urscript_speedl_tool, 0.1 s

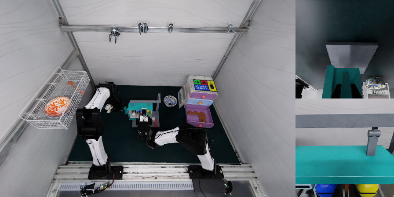R -17 690 461, -1 2 100, 100 2 1, 12. L -166 721 486, 42 91 -2, -1 2 100, 10. Camera 865, 1 76 64, 100 -1 0

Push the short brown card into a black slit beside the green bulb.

speedl(in_tool([0.012, 0.012, -0.003, -0.01, -0.01, 0.05]), a=5) # right
rq_move(224) # right
speedl(in_tool([0.000, 0.000, 0.000, 0.00, 0.00, 0.00]), a=5) # left
rq_move(255) # left
